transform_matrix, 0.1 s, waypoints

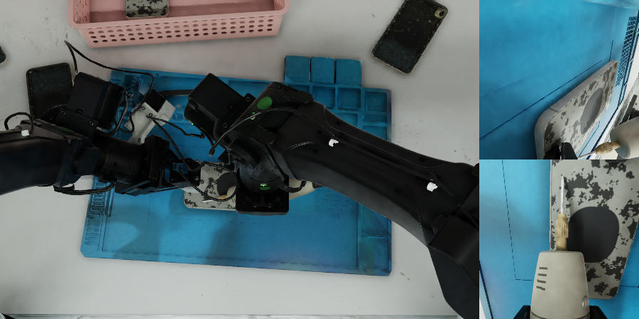R 216 -37 68, -1 1 -100, 100 -3 -1, 35. L 251 68 21, -5 -79 -61, -4 -60 80, 0. Camera -5 -6 859, 32 0 -95, 0 -100 0
right matrix: 0.031 0.999 -0.011 0.216 1.000 -0.031 0.006 -0.037 0.005 -0.011 -1.000 0.068; gripper: 0.035
left matrix: 0.998 -0.039 -0.053 0.251 -0.066 -0.604 -0.794 0.068 -0.001 0.796 -0.605 0.021; gripper: 0.000

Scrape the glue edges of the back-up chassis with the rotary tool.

right matrix: 0.087 0.995 -0.053 0.206 0.995 -0.089 -0.050 -0.082 -0.055 -0.048 -0.997 0.063; gripper: 0.000
left matrix: 0.998 -0.035 -0.053 0.249 -0.063 -0.624 -0.779 0.070 -0.006 0.781 -0.625 0.017
